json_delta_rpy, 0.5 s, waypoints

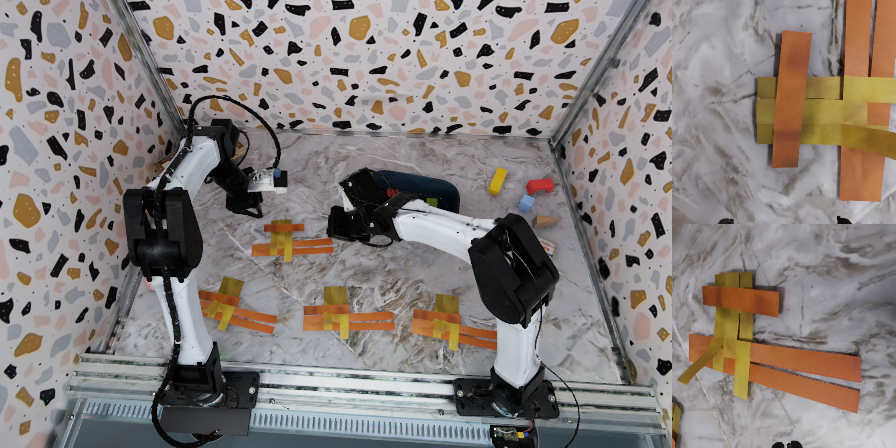R 345 61 97, 27 57 -78, 14 -82 -55, 0. L 406 243 104, 3 -33 -94, -99 -13 2, 41. Camera -143 18 893, 54 3 -84, 3 -100 -2

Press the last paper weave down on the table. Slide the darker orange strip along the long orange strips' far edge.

{"right": {"position": {"x": 3.4, "y": 13.6, "z": -63.3}, "rotation": {"roll": -0.7, "pitch": 1.2, "yaw": -0.1}}, "left": {"position": {"x": -0.4, "y": -22.2, "z": -52.3}, "rotation": {"roll": 0.0, "pitch": -0.2, "yaw": -1.6}, "grip": 0.47}}
